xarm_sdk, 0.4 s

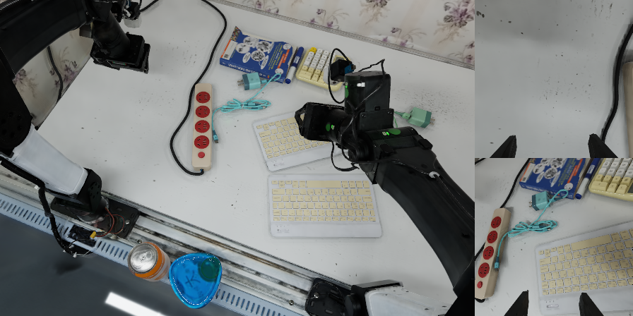R 318 -89 153, 51 52 -69, 43 -84 -33, 46. L 320 339 135, 24 5 -97, 17 -99 -1, 61. Camera -82 -77 722, 41 15 -90, 35 -94 0
right.set_servo_cartesian([318.2, -88.9, 153.2, -154.6, -40.5, 9.6])
right.set_gripper_position(438)
left.set_servo_cartesian([320.4, 338.8, 134.9, -179.3, -14.0, 9.7])
left.set_gripper_position(579)

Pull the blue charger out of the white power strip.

right.set_servo_cartesian([316.3, -90.6, 159.3, -155.7, -41.2, 10.4])
right.set_gripper_position(449)
left.set_servo_cartesian([320.4, 338.8, 134.9, -179.2, -14.0, 9.7])
left.set_gripper_position(589)
